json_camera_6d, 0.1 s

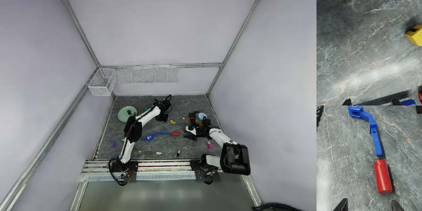R 224 238 818, -85 19 49, 19 -77 61, 43. L 41 140 905, 13 54 83, 96 14 -25, 37. Camera 889, -1 -62 -78
{"right": {"position": [0.224, 0.238, 0.818], "rotation": [-0.497, -0.613, -0.614, 0.186, -0.766, 0.615], "gripper": 0.043}, "left": {"position": [0.041, 0.140, 0.905], "rotation": [0.254, -0.828, 0.500, 0.958, 0.144, -0.247], "gripper": 0.037}}

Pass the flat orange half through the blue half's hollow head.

{"right": {"position": [0.224, 0.238, 0.818], "rotation": [-0.499, -0.612, -0.614, 0.185, -0.767, 0.614], "gripper": 0.044}, "left": {"position": [0.035, 0.105, 0.941], "rotation": [0.377, -0.838, 0.394, 0.909, 0.253, -0.331], "gripper": 0.037}}
